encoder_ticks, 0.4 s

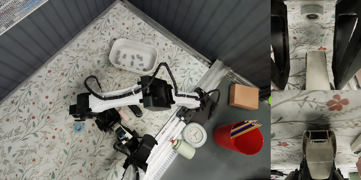R joints 47 139 118 -88 -24 50, 224 32 47, -50 7 -86, -14 -99 0, 41. L joints -77 109 31 27 -58 -47, 209 28 12, 90 -13 -41, -15 -99 -1, 27. Camera 139 -8 760, 18 -21 -96, -76 -65 0
2578,3628,3395,1050,1775,2622,41,1171,3285,2396,2351,1385,1518,27

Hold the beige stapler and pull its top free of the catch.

2577,3629,3380,1057,1764,2616,42,1171,3288,2392,2333,1398,1513,20
